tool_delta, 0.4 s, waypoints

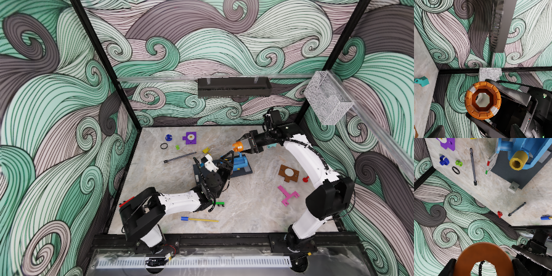R 143 633 472, -77 62 17, 27 55 -79, 49. L 96 643 421, 46 -7 89, -4 -100 -6, 60. Camera 905, -2 77 64, 100 2 0

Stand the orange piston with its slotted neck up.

R502500501500500500494 L503502532501501500499
